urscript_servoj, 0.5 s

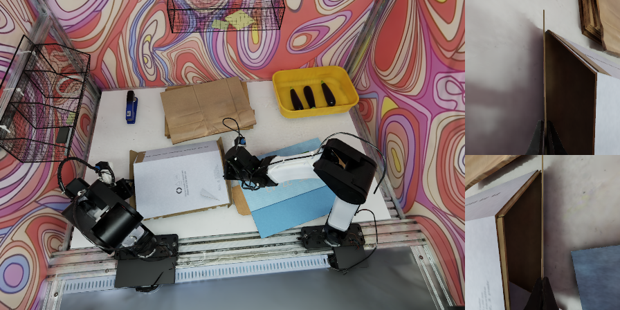R joints 56 101 48 3 10 53, 256 27 45, 49 43 -76, 11 -90 -43, 2. L joints 50 74 19 -15 48 21, 222 377 39, 71 -30 -64, 13 -84 54, 2. Camera -189 39 918, 50 -3 -87, -6 -100 0
servoj([0.9835, 1.7594, 0.8367, 0.0489, 0.1735, 0.9207]) # right
rq_move(250) # right
servoj([0.8688, 1.2974, 0.3248, -0.2607, 0.8342, 0.3633]) # left
rq_move(250) # left

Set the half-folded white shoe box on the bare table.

servoj([0.9837, 1.7608, 0.8379, 0.0492, 0.1731, 0.9150]) # right
rq_move(254) # right
servoj([0.8763, 1.3004, 0.3271, -0.2564, 0.8315, 0.3531]) # left
rq_move(255) # left
